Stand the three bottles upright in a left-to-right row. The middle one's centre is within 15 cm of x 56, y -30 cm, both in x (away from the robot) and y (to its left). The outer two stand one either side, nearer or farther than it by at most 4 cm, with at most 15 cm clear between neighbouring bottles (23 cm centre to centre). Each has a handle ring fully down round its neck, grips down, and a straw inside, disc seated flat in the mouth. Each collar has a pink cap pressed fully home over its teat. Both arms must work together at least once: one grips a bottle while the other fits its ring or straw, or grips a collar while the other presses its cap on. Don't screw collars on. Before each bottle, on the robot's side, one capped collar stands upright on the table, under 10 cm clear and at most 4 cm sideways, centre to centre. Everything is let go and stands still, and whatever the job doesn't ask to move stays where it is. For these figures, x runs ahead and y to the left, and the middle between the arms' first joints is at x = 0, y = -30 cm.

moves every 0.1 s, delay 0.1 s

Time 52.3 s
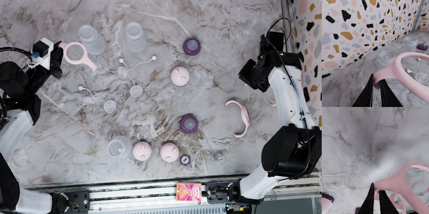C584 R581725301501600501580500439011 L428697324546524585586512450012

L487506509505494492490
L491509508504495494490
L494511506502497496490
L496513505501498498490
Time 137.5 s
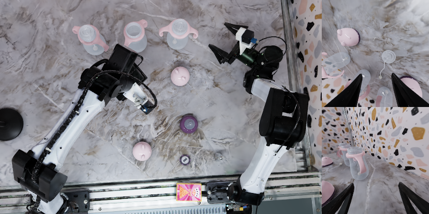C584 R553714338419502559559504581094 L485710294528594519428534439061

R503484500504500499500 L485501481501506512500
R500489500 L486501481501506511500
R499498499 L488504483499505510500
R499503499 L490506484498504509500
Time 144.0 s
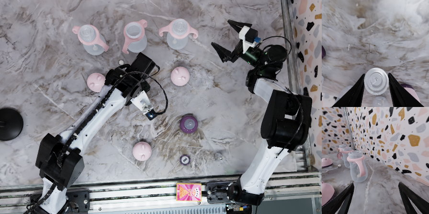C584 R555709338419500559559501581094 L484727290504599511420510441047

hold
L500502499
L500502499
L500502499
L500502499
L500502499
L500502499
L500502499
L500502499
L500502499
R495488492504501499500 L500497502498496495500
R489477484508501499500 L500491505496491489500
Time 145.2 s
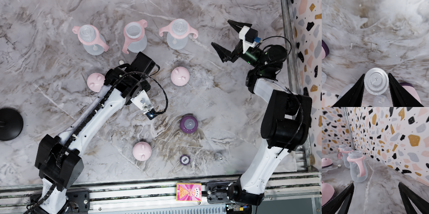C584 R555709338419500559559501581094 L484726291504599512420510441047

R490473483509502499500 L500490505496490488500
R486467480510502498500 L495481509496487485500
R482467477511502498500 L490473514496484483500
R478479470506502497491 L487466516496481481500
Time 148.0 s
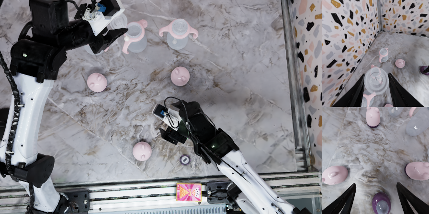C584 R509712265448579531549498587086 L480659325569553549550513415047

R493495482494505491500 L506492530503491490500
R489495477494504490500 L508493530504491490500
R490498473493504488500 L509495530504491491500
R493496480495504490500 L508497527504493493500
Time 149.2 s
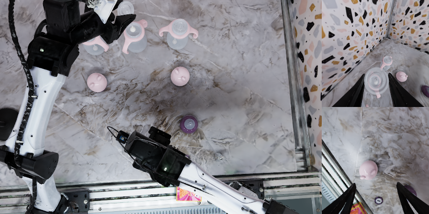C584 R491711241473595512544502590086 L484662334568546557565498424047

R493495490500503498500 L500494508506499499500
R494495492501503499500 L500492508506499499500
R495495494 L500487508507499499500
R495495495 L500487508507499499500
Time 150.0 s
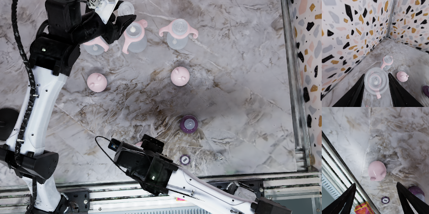C584 R488713236476597510544502590086 L484663335568545558565498424047

R503500500 L500492504504499499500
R503503500 L500495502
R504505500 L500498501
R504508500501501498500
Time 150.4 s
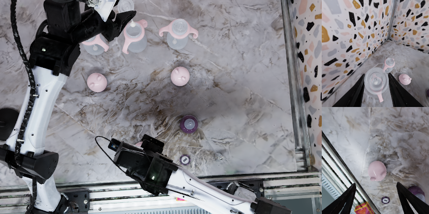C584 R488713236476597509544502590086 L484661336568542560566501425047

R504509500
R502506500
R502503500
hold
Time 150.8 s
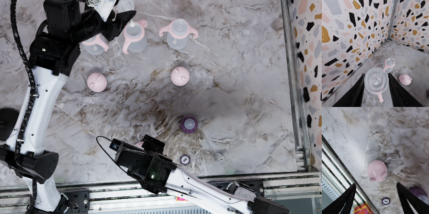C584 R488715235478597509544502590086 L484661336568542560566501425047

hold
R502500501
R502499501
R501498501
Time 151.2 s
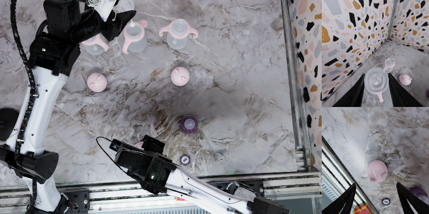C584 R489716235478597509544501590086 L484661336568542560566501425047

R501498501
R500498500
R500498500
R500497500
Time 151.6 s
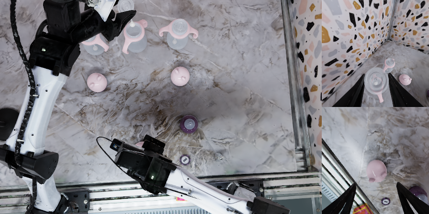C584 R489716235478597510545500589086 L484661336568542560566501425047

R500497500
R500497500
R495507503501500502500 L498490499504494497500
R490517506502500504500 L496481499508488494500
R490526506502500504500 L497495498506488494500
R492532505 L500506501506491495500
R493532505500500500500 L501523505504495497500
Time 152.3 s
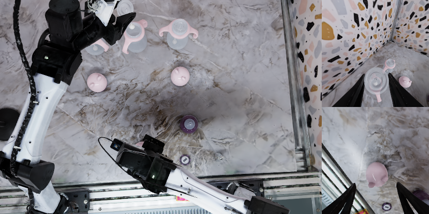C584 R488720236476596512545501589086 L484660334564539566572500430047

R495530504 L500540507501497499500
R495520504 L500532506
R498518502500500499500 L500532506500499500500
R500519501499500498500 L501534508499500500500
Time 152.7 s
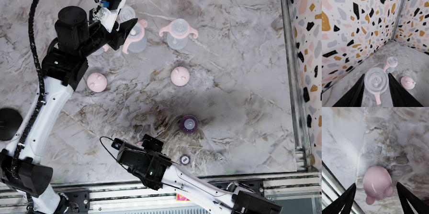C584 R487727236476596512545500590086 L484669335563539568574499432047

R502518501499500497500 L501534507
R503515501499500497500 L501543507496500502500
R502510501 L501553508495500502500
R501508501 L501559507494500502500
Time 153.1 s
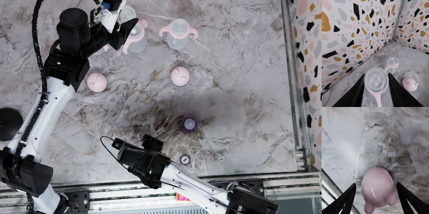C584 R487730236476596511545500590086 L484671336563537568574500432047

R501508501 L501561506494500502500
R502508501 L500553504495500502500
R502507501 L500545503497500502500
R501505500499500498472 L500539503
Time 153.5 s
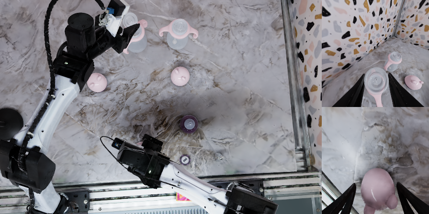C584 R487731236477597511545500590086 L484682336562541567574498432047

R501502500500500499472 L500538503497500501500
R500501500500500500484 L500539503497500502500
R500500500500500500492 L499540502496500502500
R500493500500500500492 L499539502496500502500
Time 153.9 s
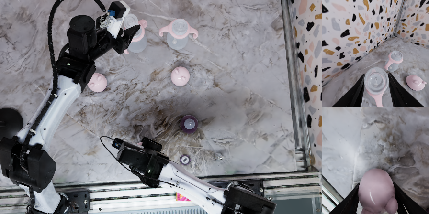C584 R487732236478597511545500590066 L485685337562540567574499432047

R500488500500500500492 L499536501496500502500
R500484500 L499534502496500502500
R500481500 L499533501496500502500
R499478501 L499533501496500502500
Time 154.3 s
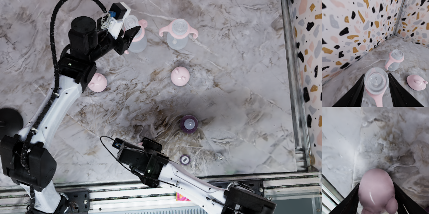C584 R488731236479597510545500589066 L485687337562540567574499432047

R498477501 L499533501496500502500
R497477501 L499534501496500502500
R496478501501500503490 L499537500495500502500
R496480502501500503490 L498540499495500502500
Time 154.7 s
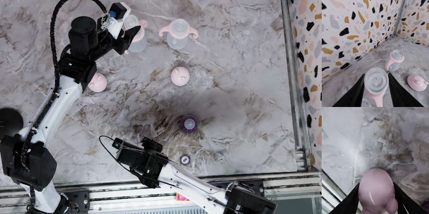C584 R488730236481598510545500589066 L485687337562540567574499432047

R496482502501500503490 L498539499495500502500
R496483502501500503490 L499536500495500502500
R496483501501500504490 L499532501496500502500
R495483501501500504490 L499530501496500502500
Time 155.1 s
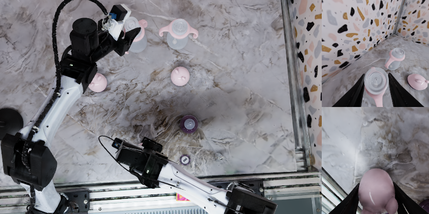C584 R489729236481598510545500589066 L485689336562541567574498432047

R495485501501500504490 L499530501496500502500
R496490501 L499529501496500502500
R499497500 L498527500496500502500
R502502499 L498519499497500501500
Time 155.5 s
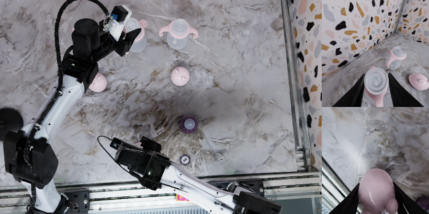C584 R487725236477597511545500589066 L485693337562542566574497432047

R501502499 L499507500
R501502499 L499497501
R501502499 L499497500
L499498500
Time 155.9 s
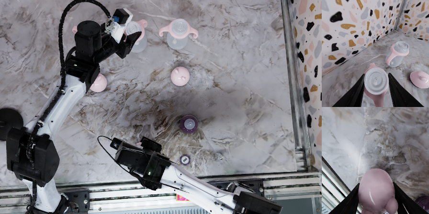C584 R487725236478597511545500589066 L485697337562544565574497432047

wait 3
R501502500
R501502500
hold
L501498499
hold
hold
L500498500
L500498500
R512497505500498499490 L500498500501500500514
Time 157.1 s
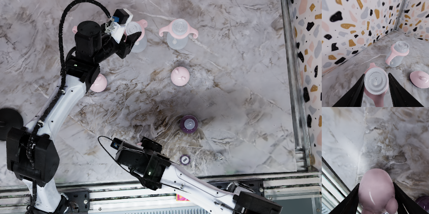C584 R488725236478597511545500589066 L485698336562544565574497432047

R524494509500497498490 L500498500501500500511
R534489513500499498490 L500498500500500500507
R537484514499500499490 L500498500
R537483512498503499490 L500498500
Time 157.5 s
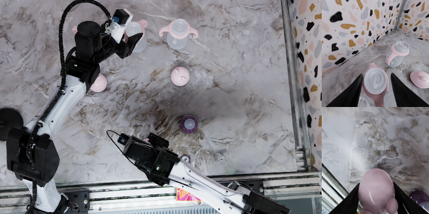C584 R494723240479597512546499589066 L485698336562544565574497432059

R537484511498504498490
R537485510497505498490 L500498500
R537486509497504498490
R537488510497504498490 L500498500
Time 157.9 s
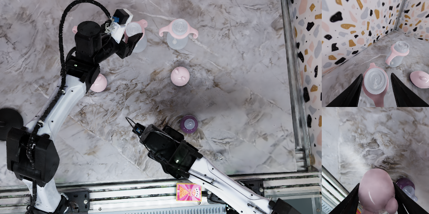C584 R505717247479597515553499585066 L485698336562544565574497432059

R537489509497504498490 L500498500
R535492508497503498490
R532493507497503499490 L500498500
R527495505497502499490 L500497501
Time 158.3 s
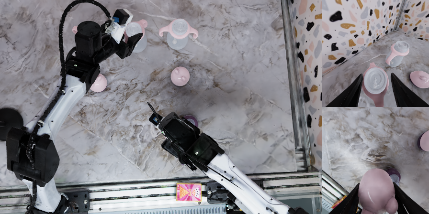C584 R516713253480597517561499580066 L485698336562544565574497432059

R522496503497502499490 L500497501
R518498501497501499490 L500496501
R515498500 L500496501
R513499500497500500490 L500497501
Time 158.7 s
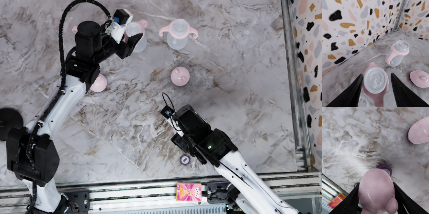C584 R523712257481597518565499576066 L485698336562545565574496432059

R511499499498500500490 L500498501
R508499499
R506500500499500501490
R504502500
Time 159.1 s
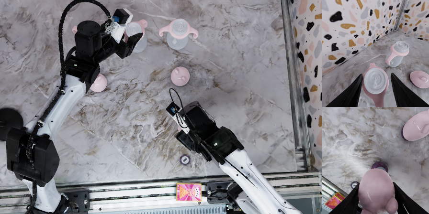C584 R526711258482597518567499575066 L485697336562544565574497432059

R503504499
R502504498
R502505498498498501490
R501503498
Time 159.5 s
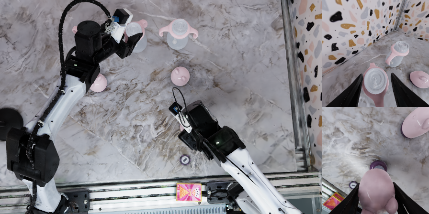C584 R528713258483597517567499574066 L485697336562544565574497432059

hold
R498500498
R498500498
R498500498
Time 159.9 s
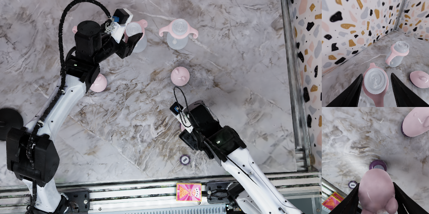C584 R529713258483597517567499574066 L485697336562544565574497432059

R498500499
hold
hold
hold
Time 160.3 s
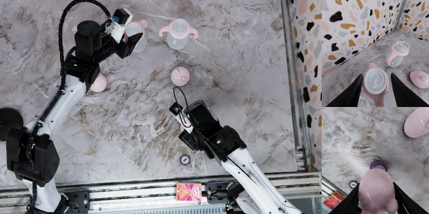C584 R528713258481597516566500575066 L485697336562544565574497432059

hold
R499505506501500501490 L497485496502500500500
R498510513503500501490 L495471491503500499500
R497516518504500502490 L492457487505500499500
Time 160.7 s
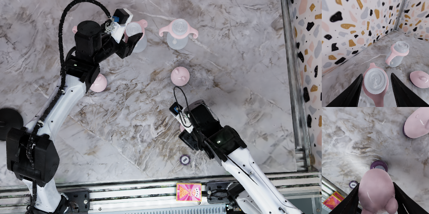C584 R528713259481597516566501575066 L485697336562544565574497432059

R496514515503499501490 L494463487504501499500
R497520510 L491472485
R497525507501500501490 L488489484499500501500
R500529502499501500490 L483503475496499502500
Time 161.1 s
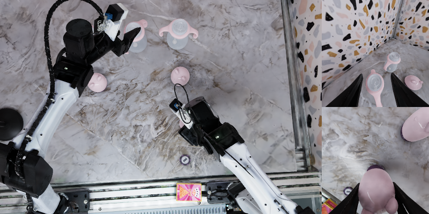C584 R528718262480596519566499575066 L484680334563536568573501432059

R500528501498501499490 L479506467496499502500
R500522500498500499490 L479502461496499502500
R501520498498500498490 L481497460
R506520492496500496490 L483494460
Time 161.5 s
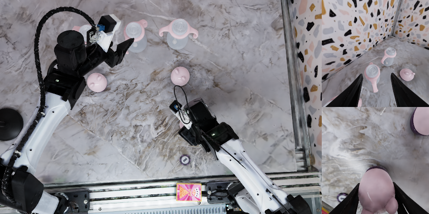C584 R529726261481597516566501575066 L479679324562539568574499433059

R509521487493501495490 L483497460498500501500
R508517488494501495490 L481499461497499501500
R509516488494501495490 L480502461496499502500
R508512490495501496490 L479505460496499502500
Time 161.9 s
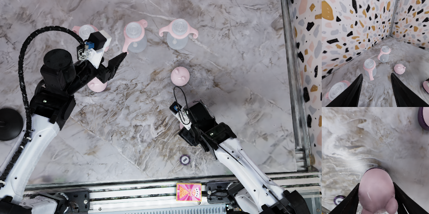C584 R529729260482597515566501575066 L474674312562538569574500433059

R508512490495501496490 L479507460495499502500
R502501498499500498490 L480510463495499502500
R497490506502500501490 L483511467495499502500
R496489506 L488514477495499502500
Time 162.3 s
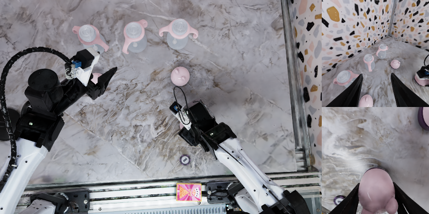C584 R529729260482597515566501575066 L469670300561537570575500434059

R497482505 L490516480495499502500
R498475503 L489516481494499502500
R498468504 L488517481494499502500
R498465504502500501490 L489514483495499502500
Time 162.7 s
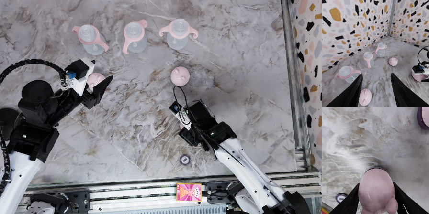C584 R530727260482597514566501575066 L466669295560538570576500435059

R498470504 L491515487496499501500
R499479503 L494519490495500502500
R500487501 L494523493494500502500
R499489501 L496524495494500502500
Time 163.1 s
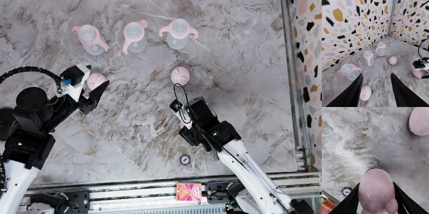C584 R529721260482597514566501575066 L464668292560537571576500435059

R498488504 L496526496494500502500
R497488505503500502490 L497524497494500502500
R497488505503500502490 L497524498495500502500
R497489505503500502490 L498525499495500502500
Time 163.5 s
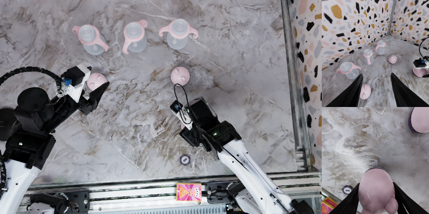C584 R530721260483598513566502575066 L464670291560539570576499436059

R497492504 L498528499494500502500
R499497502 L498528500494500502500
L498526501494500502500
L498524501495500502500
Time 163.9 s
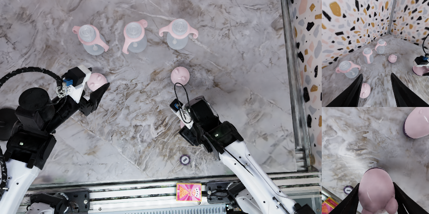C584 R529718261481597516566501575066 L464672291559540570576499436059

L498523500495500502500
L498522500495500502500
L498522500495500502500
L498522500495500502500
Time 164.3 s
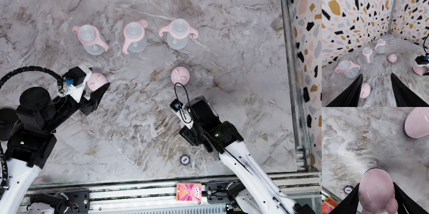C584 R529718261481597516566501575066 L464673291559541569576498436059

L498519500496500501500
L498512500
L499503500
L500498500
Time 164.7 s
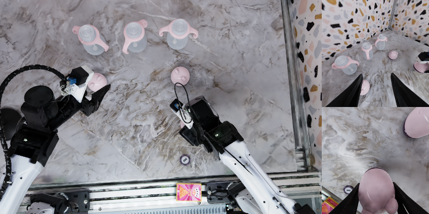C584 R529718261481597516566501575066 L463678291558545568577496436059

L501497500
L501498500
hold
hold
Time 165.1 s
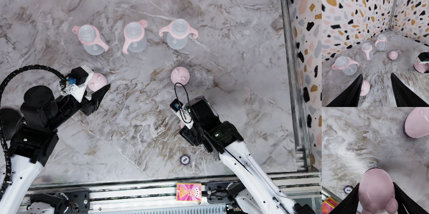C584 R529718261481597516566501575066 L464678291559544568576497436059

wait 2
R490500510502499501490
R480500520503498502490
R470501528503497501490
R465502532503496501490
R465503529501496500490
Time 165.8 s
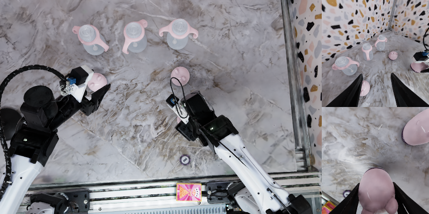C584 R525719266480597516565501576066 L464678291559544568576497436059

R468503526500497499490
R469504525499497499490
R469504523499497498490
R470505522498497498490
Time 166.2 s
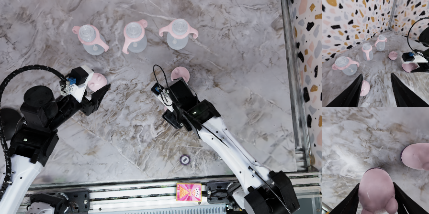C584 R514719275479597516562501578066 L464678291559544568576497436059

R470506522498497497490
R471507522497498497490
R471507521497498497490
R471508520497498497490
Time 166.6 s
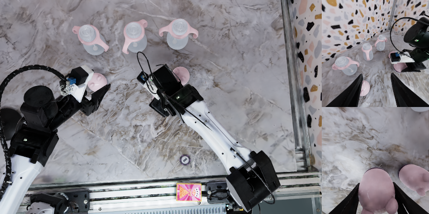C584 R504719285479597515560501580066 L464678291559544568576497436059

R472508519497498497490
R473509518497498497490
R475509516497499497490
R479510513497499497490
